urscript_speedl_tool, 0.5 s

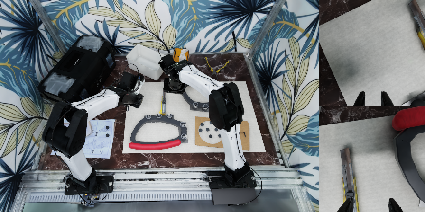R 66 803 544, -1 97 26, 99 3 -10, 45. L -117 808 499, 20 86 46, 90 2 -44, 21. Camera 887, -1 87 49, 100 1 0

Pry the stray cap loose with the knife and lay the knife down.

speedl(in_tool([-0.003, -0.039, 0.025, 0.00, 0.00, 0.01]), a=5) # right
rq_move(133) # right
speedl(in_tool([-0.003, -0.005, -0.005, -0.01, 0.01, 0.01]), a=5) # left
rq_move(200) # left
